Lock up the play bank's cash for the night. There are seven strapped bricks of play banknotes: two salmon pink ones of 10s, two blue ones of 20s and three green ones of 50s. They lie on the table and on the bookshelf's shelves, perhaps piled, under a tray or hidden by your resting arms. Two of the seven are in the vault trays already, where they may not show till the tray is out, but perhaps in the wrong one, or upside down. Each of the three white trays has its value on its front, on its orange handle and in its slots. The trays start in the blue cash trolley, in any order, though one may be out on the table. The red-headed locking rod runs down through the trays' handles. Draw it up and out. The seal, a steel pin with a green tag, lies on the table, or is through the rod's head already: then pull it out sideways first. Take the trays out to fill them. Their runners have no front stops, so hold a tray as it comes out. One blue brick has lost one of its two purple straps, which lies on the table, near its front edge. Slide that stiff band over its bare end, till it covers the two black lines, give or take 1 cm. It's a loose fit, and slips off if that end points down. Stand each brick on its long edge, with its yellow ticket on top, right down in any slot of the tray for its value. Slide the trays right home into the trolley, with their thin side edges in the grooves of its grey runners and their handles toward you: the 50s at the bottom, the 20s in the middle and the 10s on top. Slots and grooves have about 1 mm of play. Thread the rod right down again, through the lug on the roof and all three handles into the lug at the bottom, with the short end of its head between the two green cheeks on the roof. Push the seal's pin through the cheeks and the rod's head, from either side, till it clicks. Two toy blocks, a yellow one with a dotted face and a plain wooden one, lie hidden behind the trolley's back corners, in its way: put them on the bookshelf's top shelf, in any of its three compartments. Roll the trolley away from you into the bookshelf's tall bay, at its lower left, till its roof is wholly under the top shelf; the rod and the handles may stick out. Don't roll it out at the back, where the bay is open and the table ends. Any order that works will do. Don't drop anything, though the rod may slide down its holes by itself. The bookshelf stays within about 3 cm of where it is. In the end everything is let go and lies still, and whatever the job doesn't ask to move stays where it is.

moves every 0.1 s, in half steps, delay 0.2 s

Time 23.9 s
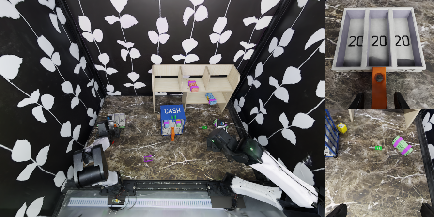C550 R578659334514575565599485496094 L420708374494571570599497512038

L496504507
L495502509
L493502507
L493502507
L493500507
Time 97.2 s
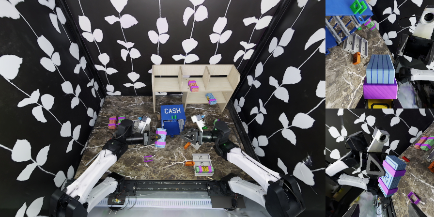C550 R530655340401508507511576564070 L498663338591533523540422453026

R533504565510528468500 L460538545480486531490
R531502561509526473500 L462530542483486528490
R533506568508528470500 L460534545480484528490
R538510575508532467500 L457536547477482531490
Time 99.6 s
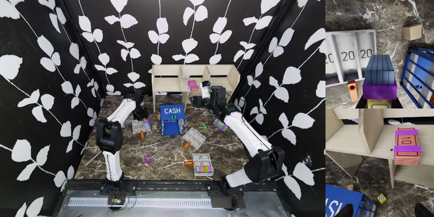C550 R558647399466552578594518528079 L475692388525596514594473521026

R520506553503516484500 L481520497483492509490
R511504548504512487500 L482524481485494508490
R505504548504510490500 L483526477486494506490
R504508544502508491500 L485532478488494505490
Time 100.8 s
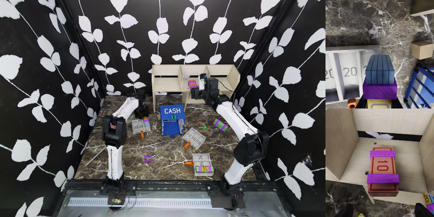C550 R562647415485552584599505514079 L474699394519597513594478525026

R498506517 L488512481487496502490
R498506517 L488512478487496502490
R497508516 L488512478486496504490
R498508511 L488512478487496502490
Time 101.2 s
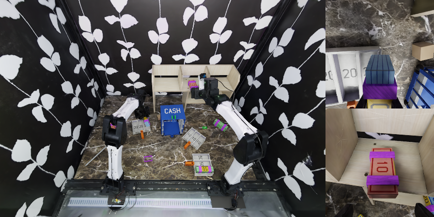C550 R562647416486552584599504514079 L474700394519597514594478525026

R499504507 L489510482489496503490
R499496504 L492508488493498502490
R497492503 L497506492
R499494501
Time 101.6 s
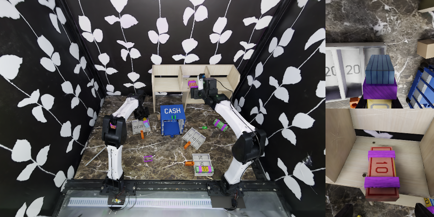C550 R562648417487553584599503514079 L473700392518598510594480527026

hold
hold
hold
hold
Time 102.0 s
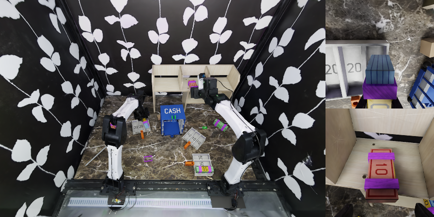C550 R562648417487553584599503514079 L473701392518598509594481528026

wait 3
L502506504
L502512507497500500490
L500518508
L502520510496500502490
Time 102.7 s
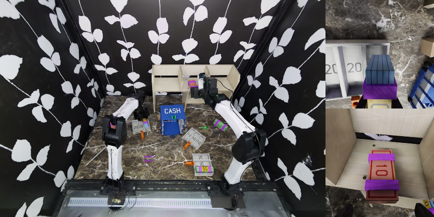C550 R562647418487552584599503514079 L473701391518598508594481528026

L499510510
L495500512501498499490
L494496513
L492498515501498499490
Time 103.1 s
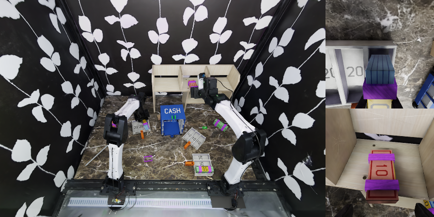C550 R562647418487552584599503514079 L472706391516599504594484529026

L494500519
L497500521503498500490
L500494518
L499494516
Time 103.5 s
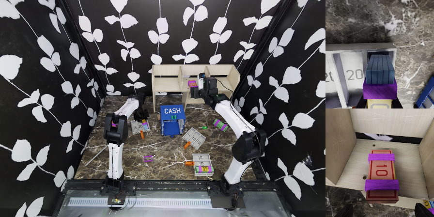C550 R562647418487552584599503514079 L471707392516599504594484530026

L501494514
L501494514
L501494514
L501494514
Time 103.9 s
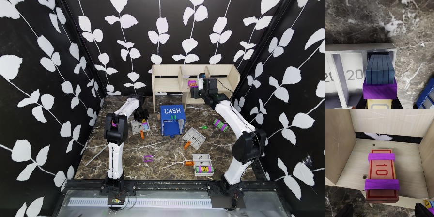C550 R562648418487552584599503514079 L471707392516599503594484530026

L501494514
L502494510
L502494507
L502494504
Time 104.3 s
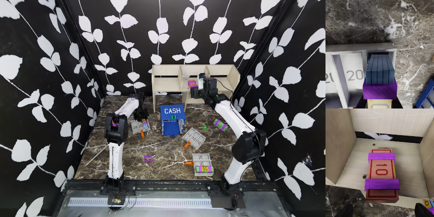C550 R562648418487552584599503514079 L471707393516599504594484531026

L502494504
L503496503
L501496501
hold
hold
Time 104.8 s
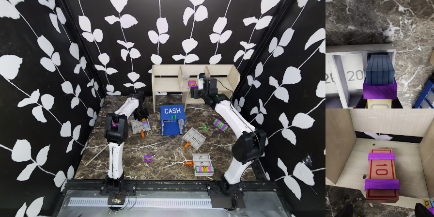C550 R562648418487552584599503514079 L471707394516599505594483531026

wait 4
L497496500
L494492503501498499490
L492494509
L492498512
L492498512
L496500507
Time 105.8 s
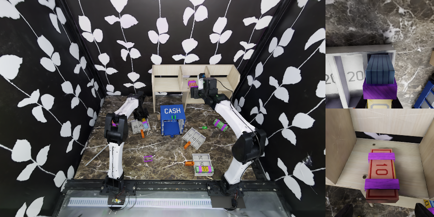C550 R562648418487552584599503514079 L470706395516598506593483531026

L497504503
L499506501
L499506501
L499506501
L499506501
L500506500
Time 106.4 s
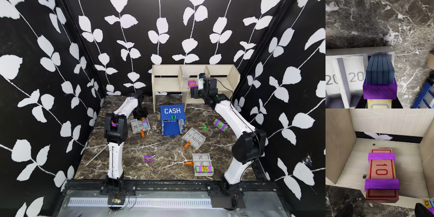C550 R562648418487552584599503514079 L470706396516598507593482531026

L499504499
hold
hold
hold
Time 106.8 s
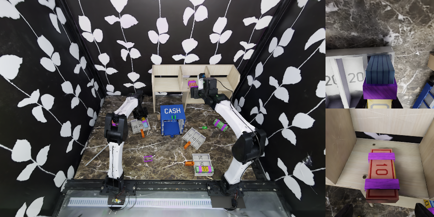C550 R562648418487552584599503514079 L470706396517598507593482532026

L498502496497498500490
L498502493494496500490
L497502494493496499490
L497502497493496499490
L496502499494498503490
L494504500496498507490
L494506500499496516490
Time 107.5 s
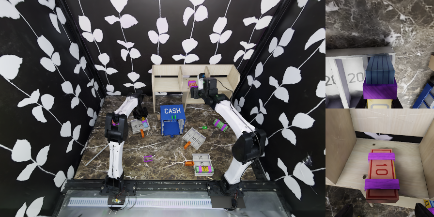C550 R562648418487552584599503514079 L469706397517598505593482533026

L494510500501496523490
L500512506507496528490
L505514510510496528490
L506510508510496522490
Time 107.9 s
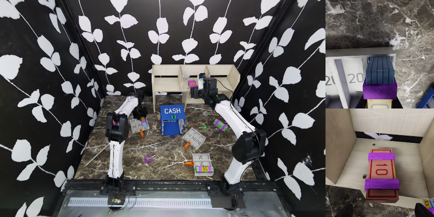C550 R562648418487552584599503514079 L468707397512599504593487534026

L507510504508498515490
L508512497506498511490
L511514491505500510490
L514512488503500508490
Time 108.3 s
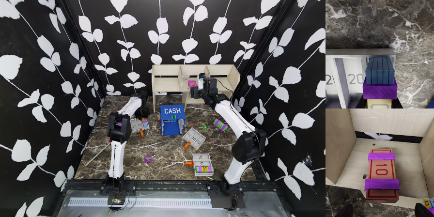C550 R562648418487552584599503514079 L470709398503600507594495533026

L514506488505500507490
L512504489
L512504489
L511504491
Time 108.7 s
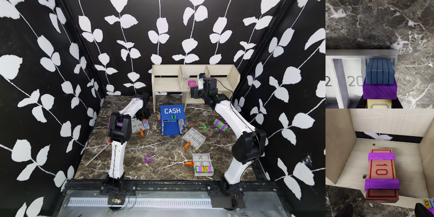C550 R562648418487552584599503514079 L470710397499600509594498533026

L512502489
L512502489
L512502489
L509502490
L508502491
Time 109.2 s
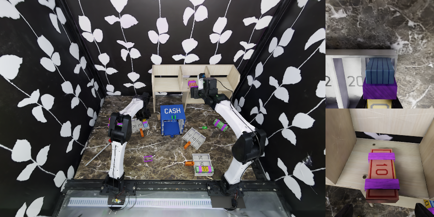C550 R562648418487552584599503514079 L470710397498600510594499533026

L508502491
L508502491
L508502491
L507502493
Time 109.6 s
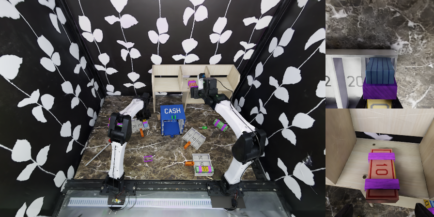C550 R562648418487552584599503514079 L470710397497599511594499534026

L507502493
L507500495
L506500497
L504500496
L503500497
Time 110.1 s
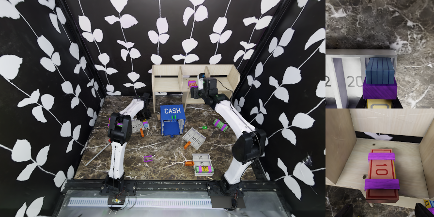C550 R562648418487552584599503514079 L470710397497599512594499534026

hold
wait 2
R497508519 L501500499499502499519
R492516536 L503500497499502499520
R493526550 L499500499499500501515
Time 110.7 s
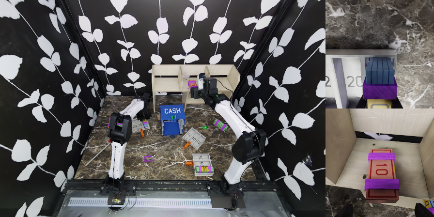C550 R562648418487552584599503514079 L471710397497599511594499534026

R490532559 L485500511505498507500
R495522550 L479484502500496508500
R496506540 L480472495498496509500
R497490530507500501500 L483468492496498510500
